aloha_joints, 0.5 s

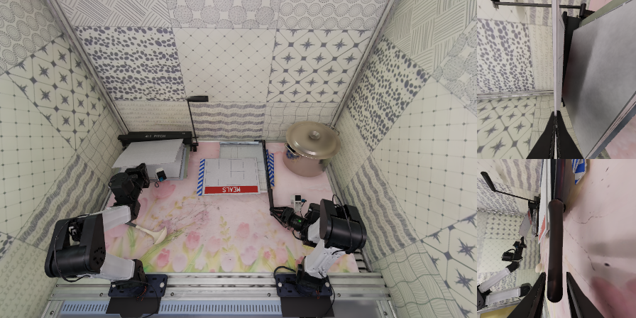R joints -16 99 11 50 -66 44, 273 -220 43, 56 79 -27, -1 -32 -95, 32. L joints 9 85 31 45 5 89, 425 359 175, 98 7 -17, -16 -6 -99, 3. Camera -121 -52 888, 64 -1 -77, 0 -100 1
[0.156, 1.485, 0.545, 0.780, 0.082, 1.561, 0.03, -0.272, 1.730, 0.191, 0.873, -1.146, 0.764, 0.34]

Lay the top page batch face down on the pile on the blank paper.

[0.161, 1.652, 0.449, 1.059, 0.091, 1.628, 0.01, -0.272, 1.730, 0.191, 0.873, -1.146, 0.764, 0.34]
